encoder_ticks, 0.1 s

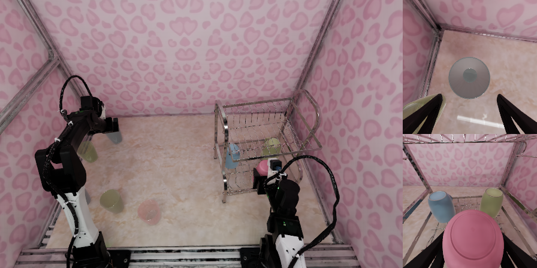R joints -10 28 12 0 -13 -3, 273 -314 167, 96 6 -27, 6 -100 0, 74. L joints 9 121 107 -42 0 -1, 539 389 134, 53 10 -84, 18 -98 0, 93. Camera -132 -77 875, 64 1 -76, -1 -100 -2
1938,2363,2190,2045,1904,2010,74,2148,3429,3269,1568,2045,2037,93

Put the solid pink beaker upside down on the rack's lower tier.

1944,2535,2145,2328,1868,2002,33,2148,3451,3265,1605,2048,2038,94
